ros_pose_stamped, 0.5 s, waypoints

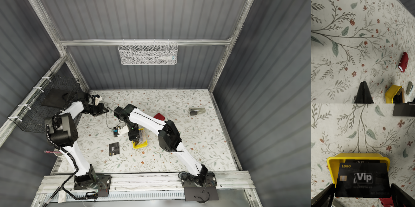R 261 75 98, 0 -2 -100, 97 24 -1, 85. L 450 296 99, 39 -56 -73, -2 -80 60, 0. Camera -124 -59 886, 63 -1 -78, -2 -100 -1
right_pose: {position: {x: 0.2611, y: 0.0746, z: 0.0977}, orientation: {x: 0.617, y: 0.787, z: -0.009, w: 0.005}}
right_gripper: {position: 0.0846}
left_pose: {position: {x: 0.4496, y: 0.2957, z: 0.0992}, orientation: {x: 0.930, y: 0.054, z: 0.190, w: 0.311}}
left_gripper: {position: 0.0000}

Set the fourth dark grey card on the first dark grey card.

right_pose: {position: {x: 0.2582, y: 0.0676, z: 0.0661}, orientation: {x: 0.616, y: 0.785, z: -0.042, w: 0.045}}
right_gripper: {position: 0.0820}
left_pose: {position: {x: 0.4493, y: 0.2957, z: 0.0993}, orientation: {x: 0.930, y: 0.055, z: 0.189, w: 0.311}}
